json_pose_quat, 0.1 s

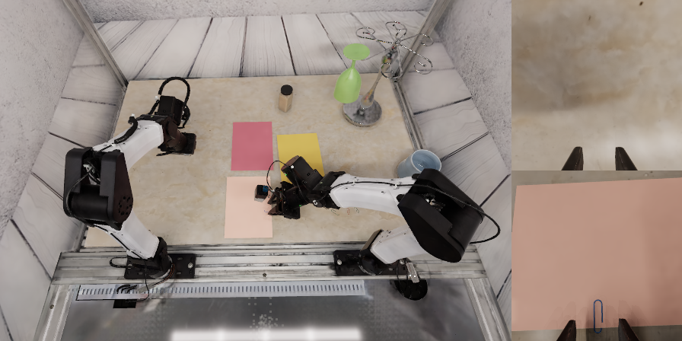R 165 -28 35, 2 61 -79, 100 -4 -1, 33. L 371 253 62, 33 -4 -94, -13 -99 0, 22. Camera -122 9 825, 47 1 -88, -1 -100 -2
{"right": {"position": [0.165, -0.028, 0.035], "rotation": [0.228, -0.684, -0.654, -0.230], "gripper": 0.033}, "left": {"position": [0.371, 0.253, 0.062], "rotation": [0.009, 0.984, -0.065, 0.166], "gripper": 0.022}}

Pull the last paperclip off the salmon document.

{"right": {"position": [0.164, -0.030, 0.020], "rotation": [0.221, -0.687, -0.653, -0.228]}}
